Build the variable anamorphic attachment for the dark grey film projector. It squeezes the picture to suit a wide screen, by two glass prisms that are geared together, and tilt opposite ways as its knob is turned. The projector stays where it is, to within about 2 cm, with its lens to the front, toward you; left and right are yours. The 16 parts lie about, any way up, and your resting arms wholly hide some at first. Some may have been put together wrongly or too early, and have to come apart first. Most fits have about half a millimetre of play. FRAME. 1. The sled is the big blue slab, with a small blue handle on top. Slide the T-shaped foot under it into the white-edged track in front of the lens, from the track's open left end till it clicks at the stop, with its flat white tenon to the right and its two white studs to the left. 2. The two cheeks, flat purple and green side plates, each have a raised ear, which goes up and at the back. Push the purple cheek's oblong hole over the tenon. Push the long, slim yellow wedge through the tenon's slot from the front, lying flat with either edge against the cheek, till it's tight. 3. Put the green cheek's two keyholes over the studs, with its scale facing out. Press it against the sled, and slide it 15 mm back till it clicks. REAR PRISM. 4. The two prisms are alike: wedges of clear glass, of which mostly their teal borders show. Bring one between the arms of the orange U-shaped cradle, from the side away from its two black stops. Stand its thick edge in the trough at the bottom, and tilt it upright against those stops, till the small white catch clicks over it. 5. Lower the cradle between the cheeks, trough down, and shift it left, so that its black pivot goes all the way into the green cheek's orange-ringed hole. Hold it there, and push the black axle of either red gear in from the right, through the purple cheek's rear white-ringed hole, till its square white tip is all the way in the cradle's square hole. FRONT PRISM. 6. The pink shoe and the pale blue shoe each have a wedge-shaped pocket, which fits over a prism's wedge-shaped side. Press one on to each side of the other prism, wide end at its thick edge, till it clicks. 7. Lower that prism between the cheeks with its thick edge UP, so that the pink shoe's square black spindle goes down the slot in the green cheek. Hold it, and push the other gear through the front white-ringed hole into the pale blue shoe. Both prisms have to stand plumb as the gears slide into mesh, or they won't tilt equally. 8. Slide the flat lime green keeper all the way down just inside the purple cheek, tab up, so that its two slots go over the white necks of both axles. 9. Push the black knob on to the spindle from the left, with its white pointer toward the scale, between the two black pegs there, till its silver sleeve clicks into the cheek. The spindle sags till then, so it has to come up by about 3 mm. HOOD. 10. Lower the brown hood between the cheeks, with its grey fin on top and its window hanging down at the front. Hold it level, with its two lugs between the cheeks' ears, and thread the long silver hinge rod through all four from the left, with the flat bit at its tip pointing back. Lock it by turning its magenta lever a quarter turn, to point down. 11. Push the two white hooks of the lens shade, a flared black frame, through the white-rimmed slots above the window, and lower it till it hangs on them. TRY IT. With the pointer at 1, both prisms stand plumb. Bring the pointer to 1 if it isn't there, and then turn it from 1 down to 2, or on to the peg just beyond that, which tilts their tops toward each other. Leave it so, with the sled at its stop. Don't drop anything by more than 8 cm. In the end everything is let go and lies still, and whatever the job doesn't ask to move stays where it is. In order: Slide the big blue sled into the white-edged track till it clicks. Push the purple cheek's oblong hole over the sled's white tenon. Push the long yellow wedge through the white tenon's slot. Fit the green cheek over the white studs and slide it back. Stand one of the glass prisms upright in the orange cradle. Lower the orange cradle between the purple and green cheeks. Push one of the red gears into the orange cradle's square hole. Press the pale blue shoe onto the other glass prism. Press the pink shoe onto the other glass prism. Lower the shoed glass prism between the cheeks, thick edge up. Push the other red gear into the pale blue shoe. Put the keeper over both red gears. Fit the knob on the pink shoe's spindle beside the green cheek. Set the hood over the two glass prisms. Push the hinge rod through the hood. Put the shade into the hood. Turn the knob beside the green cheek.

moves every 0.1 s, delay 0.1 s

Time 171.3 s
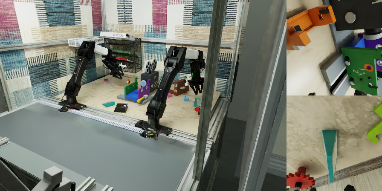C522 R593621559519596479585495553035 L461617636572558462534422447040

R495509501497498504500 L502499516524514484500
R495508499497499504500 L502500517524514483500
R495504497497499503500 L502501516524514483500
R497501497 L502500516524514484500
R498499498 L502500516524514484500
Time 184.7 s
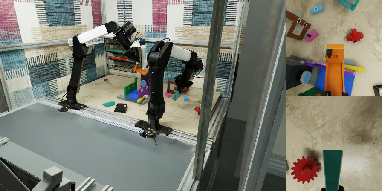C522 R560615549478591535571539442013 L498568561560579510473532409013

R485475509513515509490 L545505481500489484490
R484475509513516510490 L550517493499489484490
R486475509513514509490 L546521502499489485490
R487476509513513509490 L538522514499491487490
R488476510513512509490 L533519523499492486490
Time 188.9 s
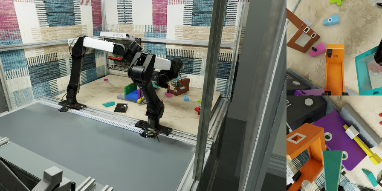C522 R524603556457553573483575436013 L515591570573565520493536407013

R499500505
R501501507
R503501508499502500490
R504502510
R505502511
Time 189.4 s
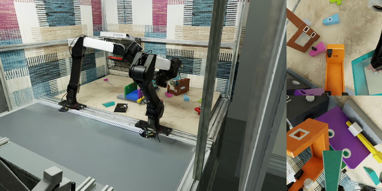C522 R522602558455552573483575436013 L514592570573565520493536407013

R505503509498502499490
R506503506498502498490
R507504503498503498490
R506504502498502498490
R505505502498502498490
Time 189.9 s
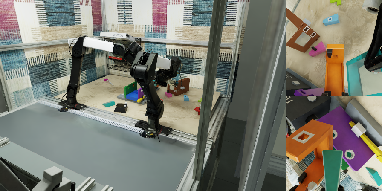C522 R522602560455552573482575436013 L514592570573565520493536407013

R505504502498502498490
R505504501
R503503501
R502501501
hold
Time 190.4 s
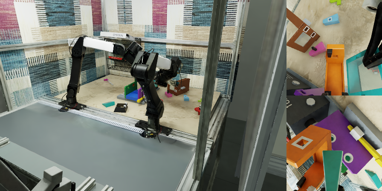C522 R523603560457554573482574435013 L514592570573565520493536407013

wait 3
R499501499
R498501499
R498501499
R498502499
R499502499
R499502499
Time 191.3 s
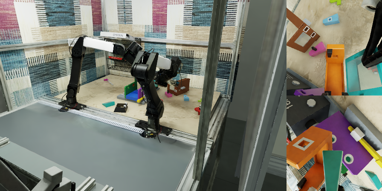C522 R524603560457554573483574435013 L514592570573565520493536407013

R499502498
R499502498
R499502498
R499502498
R499502499
R499502499
R499502498
R499502499
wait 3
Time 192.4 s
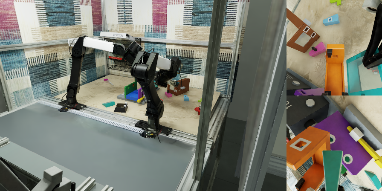C522 R523603560457554573482574435013 L514591570573565520493536407013

R500499501
R500498501
R500498503
R500497504
R501496505501500500490
R502496506
R503495507
R503495508
R503496507
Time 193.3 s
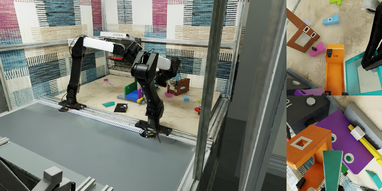C522 R523603561457553573482574435013 L514591570573565520493536407013

R503496506
R504495506
R504495505
R504495505
R503495505
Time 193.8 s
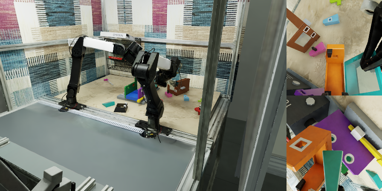C522 R523603561456553572482574435013 L514591570573565520493536407013

R503495504
R501496502
R500498501
hold
hold
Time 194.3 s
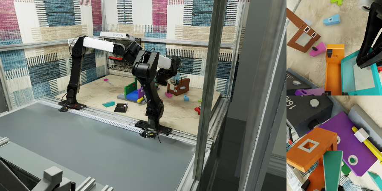C522 R524602562457553573482575436013 L514591570573565520493537407013

hold
R500500502
R500499504
R500498507
R501496508
R501495508
R501495508
R501496508
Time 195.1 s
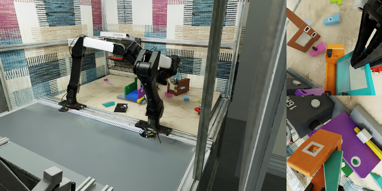C522 R524601565457553573482574435013 L514591570573565520493537407013

R501496509
R501496507
R501497504
R501498502
hold
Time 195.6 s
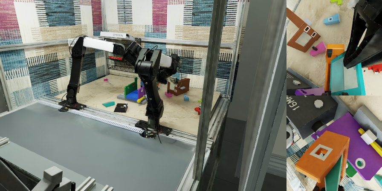C522 R524601567457553573482574435013 L514591570573565520493537407013

hold
R500500502499500500490
R500500503496499500490
R500501504494499500490
R499503503493499500490
R499504501492498499490
R499505500492498499490
